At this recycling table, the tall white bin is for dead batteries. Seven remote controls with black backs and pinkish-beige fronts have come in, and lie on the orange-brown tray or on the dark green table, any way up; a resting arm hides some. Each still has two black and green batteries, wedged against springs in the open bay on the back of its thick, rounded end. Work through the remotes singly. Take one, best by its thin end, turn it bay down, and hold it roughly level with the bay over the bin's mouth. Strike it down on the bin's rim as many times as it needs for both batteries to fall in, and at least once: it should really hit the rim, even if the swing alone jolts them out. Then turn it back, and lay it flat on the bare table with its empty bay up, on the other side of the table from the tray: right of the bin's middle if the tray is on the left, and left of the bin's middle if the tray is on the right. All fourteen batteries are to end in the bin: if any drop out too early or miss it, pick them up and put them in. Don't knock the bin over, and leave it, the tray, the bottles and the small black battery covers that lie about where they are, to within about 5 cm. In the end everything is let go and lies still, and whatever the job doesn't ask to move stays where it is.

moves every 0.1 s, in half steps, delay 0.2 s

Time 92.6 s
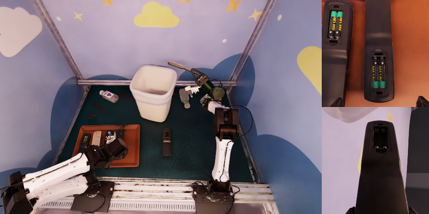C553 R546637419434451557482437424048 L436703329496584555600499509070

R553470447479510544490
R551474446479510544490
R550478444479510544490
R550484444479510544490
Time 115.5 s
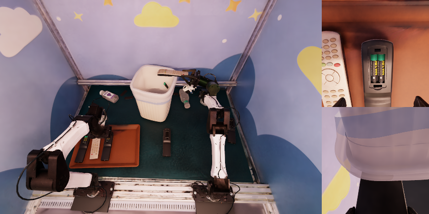C553 R532643420406472521481489402048 L417702351501598522600498502065

R529450508485516528490
R527432504498522540490
R507448493508512520490
R493470483511500495490
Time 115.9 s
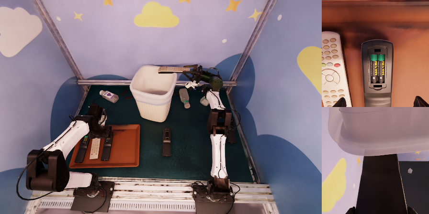C553 R534637420406474522481485403048 L417702351501598522600498502065

R481504482509486474490
R473536483503478461490
R470570491504490481490
R469610505495504507490
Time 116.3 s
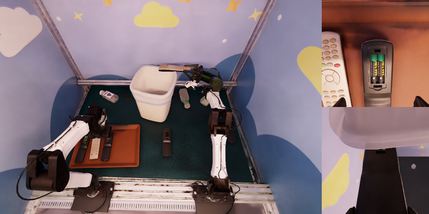C553 R534635419406473522481488403048 L417702351501598522600498502065

R487556505490498497490
R505444486501488481490
R511410481501490481490
R521412488497506508490
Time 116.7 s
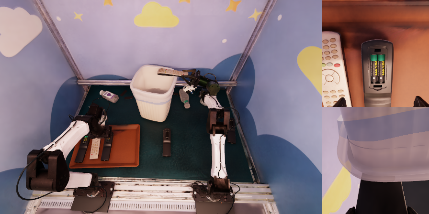C553 R532643420406473521481488402048 L417702351501598522600498502065

R527454510485516531490
R524446507497524542490
R516434494513520534490
R513424482519516521490
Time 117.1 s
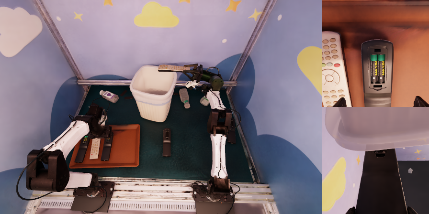C553 R534636420406474522481484403048 L417702351501598522600498502065

R507420476523510512490
R503432475519508508490
R502440477515506506490
R501446478514504505490
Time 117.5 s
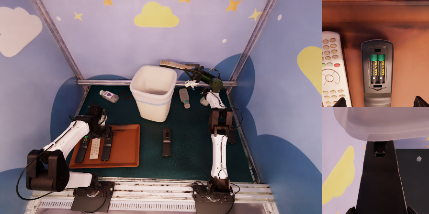C553 R536634422411464528477482404048 L417702351501598522600498502065

R500452480513504502490
R499468487509502501490
R499488494
R498506503
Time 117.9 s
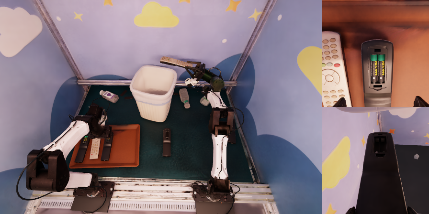C553 R536627419412461528475488404048 L417702351501598522600498502065

R498514506
R498514506
R498514506
R498512506
R498510506
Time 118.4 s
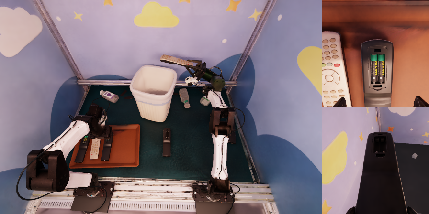C553 R536625418413460528474490404048 L417702351501598522600498502065

R499510504
R498510503
R498510503
R498510503
R499510504
R499508504
R500508503
R500508503
R500508503
R500508503
R506508502492500504490
R512508504486500510490
R523504499475502521490
R534486490469504530490
R542466479469508537490
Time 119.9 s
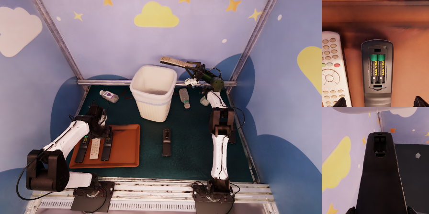C553 R536630420413461530475483405048 L417702351501598522600498502065

R545432461477508540490
R548414453483510542490
R554416452484512543490
R554432455481512543490
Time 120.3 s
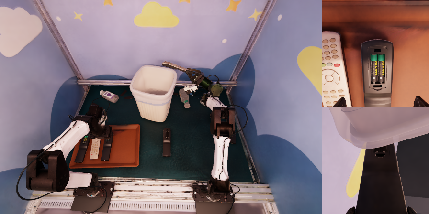C553 R539638421420458543478454414048 L417702351501598522600498502065

R553448460477512545490
R553456460477510545490
R552456458477510545490
R553456454480512545490
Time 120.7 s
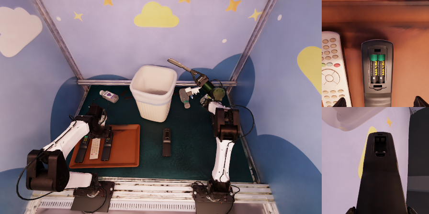C553 R545637418432453556484435426048 L417702351501598522600498502065

R554456452482512546490
R552460451482512546490
R551466453482512546490
R551474453482512546490
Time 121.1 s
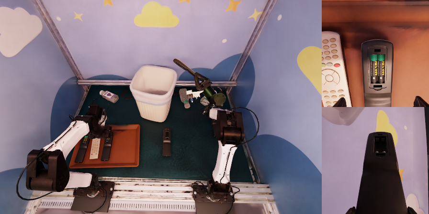C553 R551641414445453569494419441048 L417702351501598522600498502065

R548478453482514546490
R545484454482514546490
R544490453481514548490
R541494453481512548490
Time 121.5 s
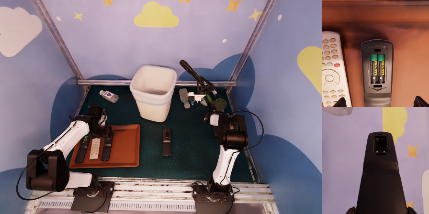C553 R557646410460457581508410456048 L417702351501598522600498502065

R537498452482512549490
R531500453483512547490
R527504453483512547490
R522508452483510547490
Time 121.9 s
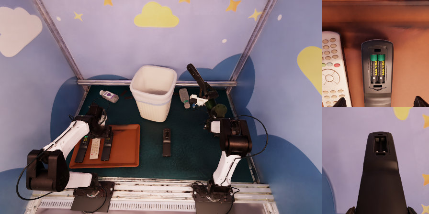C553 R563653405477466591525407471048 L417702351501598522600498502065

R520510451483510547490
R519514452485510548490
R515516454484510550490
R514518456484510550490
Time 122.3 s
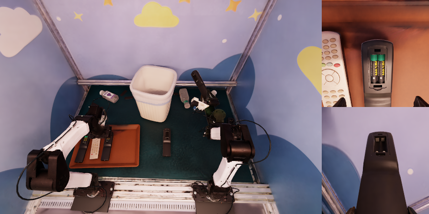C553 R567663399491479597542411485048 L417702351501598522600498502065

R513520458484510550490
R512520459484510550490
R510524463484508550490
R507526463484508550490
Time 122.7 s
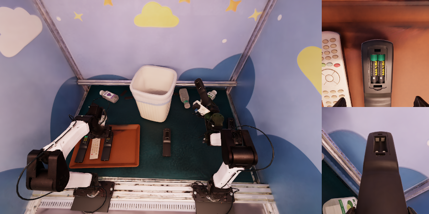C553 R569673393502495600560420495048 L417702351501598522600498502065

R506528465484506553490
R504526466484506553490
R503526468486506554490
R505524469486508554490
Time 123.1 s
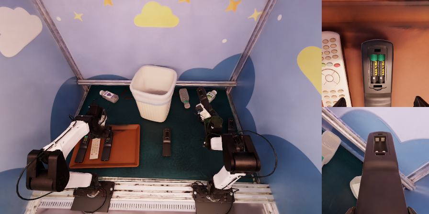C553 R572684387508513599576435502048 L417702351501598522600498502065

R507526470486510554490
R504526471485510556490
R507528470487512557490
R507532470487512557490
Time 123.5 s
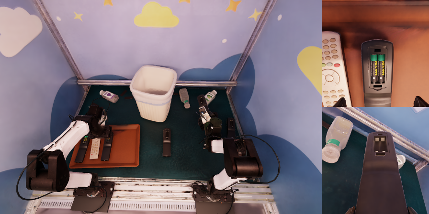C553 R572693382509529595589454506048 L417702351501598522600498502065

R504536471488512555490
R497540473489512553490
R492544477492510553490
R490548483496508544507
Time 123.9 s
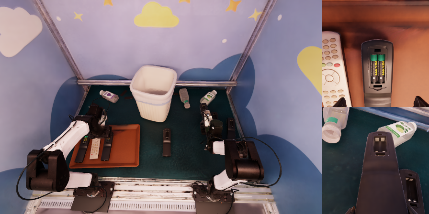C553 R575704376510545589597477500048 L417702351501598522600498502065

R491550489500504534500
R490524500507500525500
R490526500507498517500
R488526499505496513500
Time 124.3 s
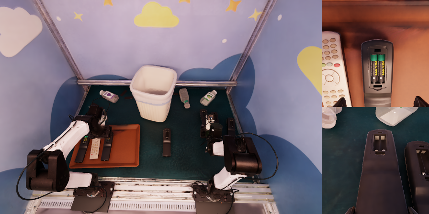C553 R575713373508552585600493494048 L417702351501598522600498502065

R490526497505496511500
R490516500506494509500
R489506505510494507500
R491502506510494507500
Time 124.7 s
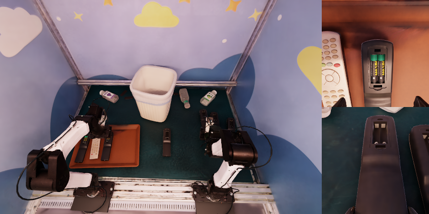C553 R575720372508553584600497493049 L417702351501598522600498502065

R491502506510494507500
R489498505508494506500
R490500503507494507500
R490506500505494506500
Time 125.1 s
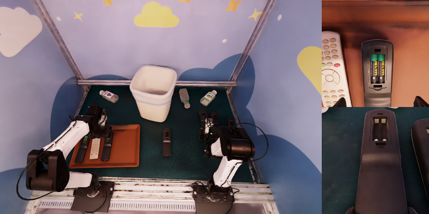C553 R575722372508552585600497493048 L417702351501598522600498502065

R490506500505494506500
R491506499503494507500
R491506496501494506500
R491506496498494506500
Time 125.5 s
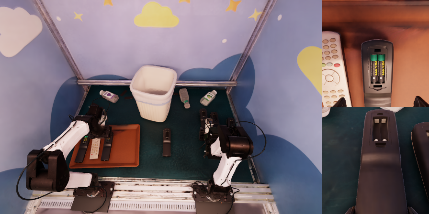C553 R575722373507549587600498493048 L417702351501598522600498502065

R491506496498494506500
R492506494498494506500
R491506496498494506500
R491506496499496504500
R491506496
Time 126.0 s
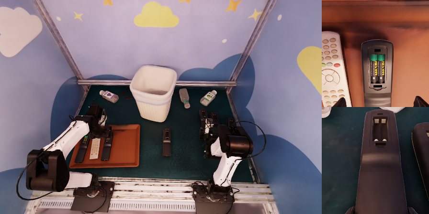C553 R575722373506549587600499493048 L417702351501598522600498502065

R493506495
R495504497
R495504497
R496504495
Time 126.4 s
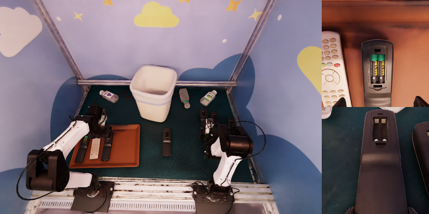C553 R575722373505549587600500494048 L417702351501598522600498502065

R496504495
R497504498
R497504498
R498504499
R498504499
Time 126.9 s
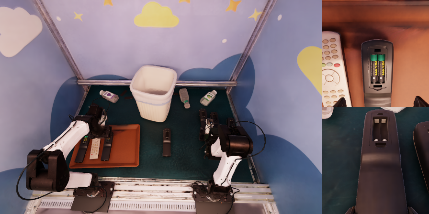C553 R575722373505549587600500494048 L417702351501598522600498502065

R498504499
R498504499
R498504499
R498504499
R498504499
R500504497
R498504499
R498504499 L499524504
R500504497 L499548512500502500500
R500504497 L500568514
L499568519
R498504499 L499554526507504500500
L499534529510504500500
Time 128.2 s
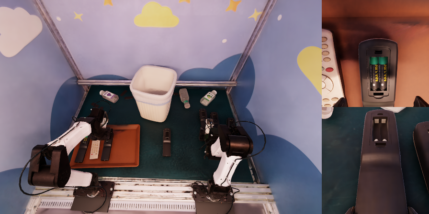C553 R575722373505549587600500494048 L417710350501598519600499502065

L500528527510502500500
L501524523507502500500
L500526517
L498524513
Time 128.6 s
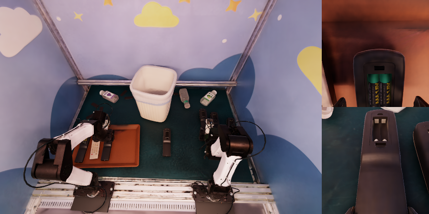C553 R575722373505549587600500494048 L417717353501598520600499501065

L499520512
L499516509
L499516509
L500518507
